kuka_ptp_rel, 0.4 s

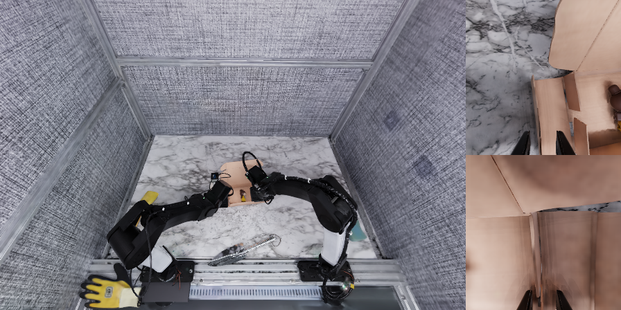R joints 40 111 68 -33 9 32, 318 -76 16, 29 2 -96, 10 -99 1, 20. L joints -41 87 40 -9 -20 -37, 297 117 63, 63 -10 -77, -1 -99 12, 23. Camera -129 60 881, 64 -1 -77, 0 -100 1

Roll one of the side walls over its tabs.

R: PTP_REL {A1 0.00, A2 -2.81, A3 3.43, A4 -6.72, A5 0.15, A6 -0.45}
L: PTP_REL {A1 0.00, A2 0.00, A3 0.00, A4 -0.07, A5 0.00, A6 0.00}
L: GRIP(24.4)
